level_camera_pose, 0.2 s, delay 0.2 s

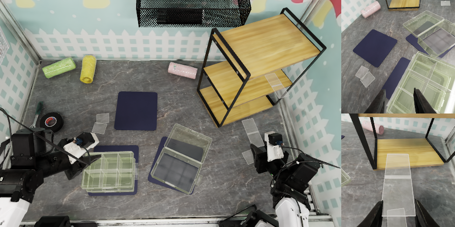R 349 754 282, -20 46 87, 97 -5 25, 43. L -209 671 225, 59 64 49, 54 14 -83, 40. Camera 863, 4 88 47, 100 -4 0
R587688320480546587597495525043 L448668306559564549554514417040

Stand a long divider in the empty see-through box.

R581677311475546585596498529000 L453662314556564553564508423040
